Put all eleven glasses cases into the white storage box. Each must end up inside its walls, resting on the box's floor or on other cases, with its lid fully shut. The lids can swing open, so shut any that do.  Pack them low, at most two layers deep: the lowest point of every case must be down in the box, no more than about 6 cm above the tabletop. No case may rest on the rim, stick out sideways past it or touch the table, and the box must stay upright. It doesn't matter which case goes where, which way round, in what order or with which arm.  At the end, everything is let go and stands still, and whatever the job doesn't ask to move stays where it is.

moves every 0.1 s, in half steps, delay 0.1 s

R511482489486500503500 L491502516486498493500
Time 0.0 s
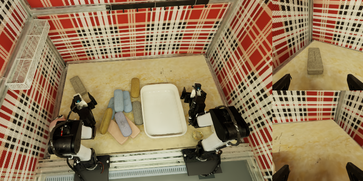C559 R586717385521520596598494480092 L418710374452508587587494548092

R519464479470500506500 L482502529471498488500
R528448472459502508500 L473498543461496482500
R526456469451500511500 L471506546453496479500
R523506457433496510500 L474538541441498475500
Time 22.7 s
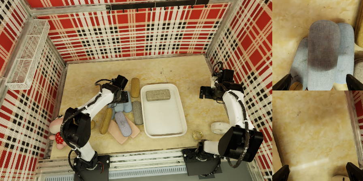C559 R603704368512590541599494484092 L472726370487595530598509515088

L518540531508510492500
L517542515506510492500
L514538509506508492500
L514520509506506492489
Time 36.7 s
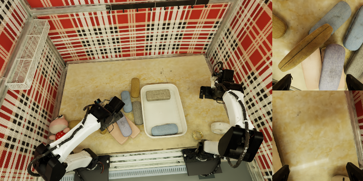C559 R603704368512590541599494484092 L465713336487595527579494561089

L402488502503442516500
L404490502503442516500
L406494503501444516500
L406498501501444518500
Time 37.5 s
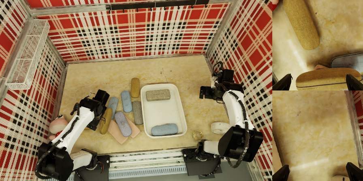C559 R603704368512590541599494484092 L440717339471595509533501594089

L412520493495450516500
L422518495497456516500
L432514496499464516500
L444512495499476514500
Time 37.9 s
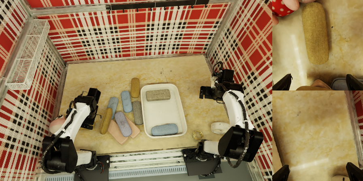C559 R603704368512590541599494484092 L429723339469595497508505600089

L454510495501484514500
L460510494499490514500
L464508494499494514500
L466506494499494514500
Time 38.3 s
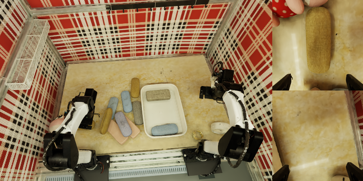C559 R603704368512590541599494484092 L425726340470595494499506600089

L466506494499496514500
L466506492499496514500
L466504492499496514500
L468498492499498514500
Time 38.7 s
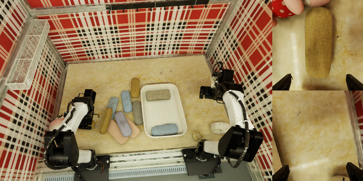C559 R603704368512590541599494484092 L423729340470595494497505600089

L472494492497500514500
L475492491497500514500
L475490489497500514500
L475490489497500514500
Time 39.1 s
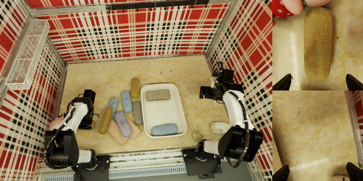C559 R603704368512590541599494484092 L423730340470595494496505600089

L475490489497500514500
L477490489497500514500
L482490491497502510500
L490492491498502506500
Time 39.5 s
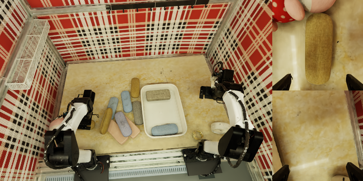C559 R603704368512590541599494484092 L420729340466594494495505600089

L494494494
L498496496
hold
hold
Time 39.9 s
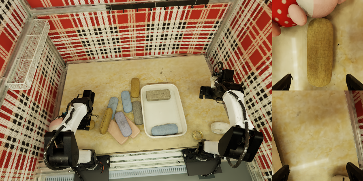C559 R603704368512590541599494484092 L419728339464593493496506600089

hold
hold
L483520509
L463540520
L467540520
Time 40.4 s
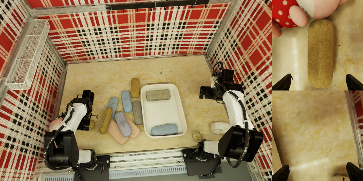C559 R603704368512590541599494484092 L418729338464593492495506600089

L479558523
L491570521504508500500
L495570512504506500500
L498558508506504500500
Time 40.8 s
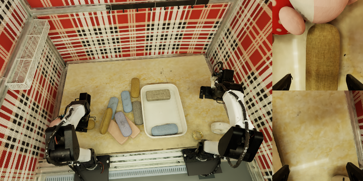C559 R603704368512590541599494484092 L414738337464593490495509599089

L499532518510502501485
L499516522510500501485
L499508522508500500491
L499508514
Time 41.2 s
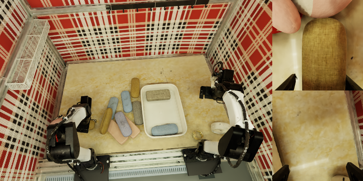C559 R603704368512590541599494484092 L414743338464593492497507600075

L499508512
L499508510
L500506508502500500489
L500504504500500500489
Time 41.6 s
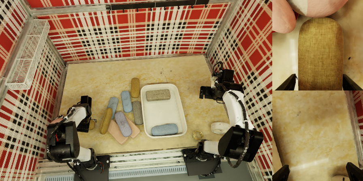C559 R603704368512590541599494484092 L414743339464593493497506600072

L500502502500500500494
hold
hold
hold
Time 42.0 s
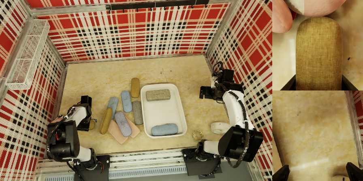C559 R603704368512590541599494484092 L414744339464593493497506600064

L500496500500500500460
L500492500500500500460
L518486501500500500460
L532480500500500500460
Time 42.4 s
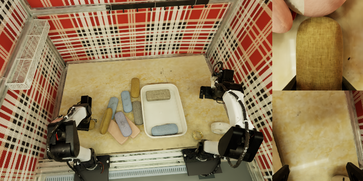C559 R603704368512590541599494484092 L414744339464593493496506600060

L532480500500500500460
L526448504
L518418505
L514424507506496500490
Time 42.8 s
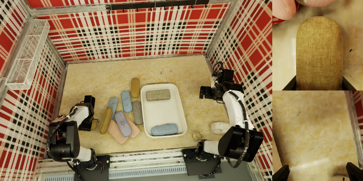C559 R603704368512590541599494484092 L417741339464593492498508600060

L510446499
L507478486
L507488486
L506488494
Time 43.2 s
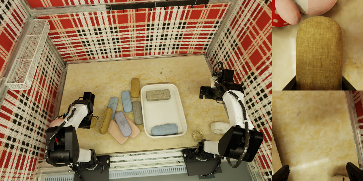C559 R603704368512590541599494484092 L418735340464593493497506600060

L506488498
L504488500
L504488504
L502490506
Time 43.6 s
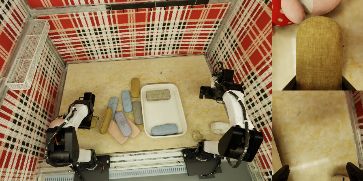C559 R603704368512590541599494484092 L419734338464593492496507600060

L502494506
hold
hold
hold
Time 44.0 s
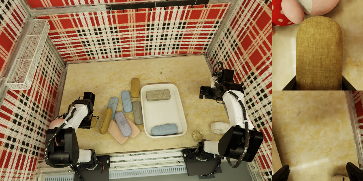C559 R603704368512590541599494484092 L419733339464593493496506600060

L500472500
L500442500
L504418502500504500490
L508412496498506500490
L523422489492518500490
